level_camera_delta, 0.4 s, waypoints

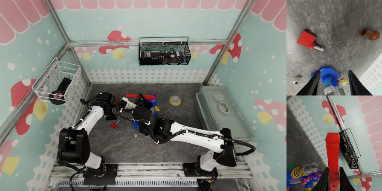R -18 506 398, -16 8 98, 43 -89 14, 17. L -198 780 452, 18 92 35, -5 -34 94, 50. Camera 883, 0 78 63, 100 0 0

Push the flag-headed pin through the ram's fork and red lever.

R471516523518489470487 L493531476469484501501
